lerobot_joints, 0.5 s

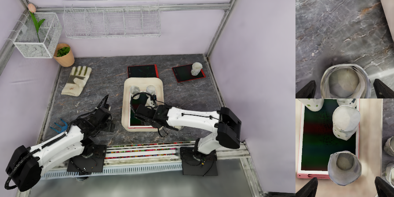R joints 70 86 60 -50 28 61, 174 -48 122, 50 4 -87, 8 -100 1, 91. L joints -37 42 14 -34 -14 -23, 164 220 35, 49 -10 -87, -20 -98 0, 84. Camera -171 -7 916, 50 -1 -87, 2 -100 2
{"right_j1.pos": 70.3, "right_j2.pos": 85.6, "right_j3.pos": 59.8, "right_j4.pos": -50.5, "right_j5.pos": 27.7, "right_j6.pos": 60.9, "right_grip.pos": 99, "left_j1.pos": -37.4, "left_j2.pos": 42.1, "left_j3.pos": 14.3, "left_j4.pos": -33.9, "left_j5.pos": -14.3, "left_j6.pos": -22.9, "left_grip.pos": 91}

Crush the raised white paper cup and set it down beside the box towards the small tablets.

{"right_j1.pos": 67.8, "right_j2.pos": 89.0, "right_j3.pos": 56.0, "right_j4.pos": -42.4, "right_j5.pos": 26.3, "right_j6.pos": 57.2, "right_grip.pos": 100, "left_j1.pos": -41.4, "left_j2.pos": 36.0, "left_j3.pos": 18.5, "left_j4.pos": -45.2, "left_j5.pos": -15.9, "left_j6.pos": -26.6, "left_grip.pos": 100}
